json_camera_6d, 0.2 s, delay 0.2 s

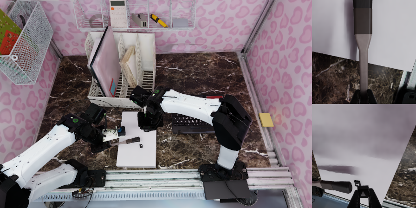R -42 110 826, -24 57 78, 96 5 27, 12. L -204 176 816, 30 47 83, 22 81 -54, 10. Camera 875, -2 -50 -87
{"right": {"position": [-0.042, 0.110, 0.826], "rotation": [-0.115, -0.817, 0.565, 0.963, 0.048, 0.265], "gripper": 0.012}, "left": {"position": [-0.204, 0.176, 0.816], "rotation": [0.929, -0.344, -0.137, 0.222, 0.813, -0.539], "gripper": 0.010}}

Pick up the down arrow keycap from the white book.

{"right": {"position": [-0.040, 0.103, 0.802], "rotation": [-0.246, -0.832, 0.497, 0.889, 0.012, 0.459], "gripper": 0.006}, "left": {"position": [-0.173, 0.149, 0.822], "rotation": [0.920, -0.360, -0.153, 0.241, 0.829, -0.505], "gripper": 0.000}}
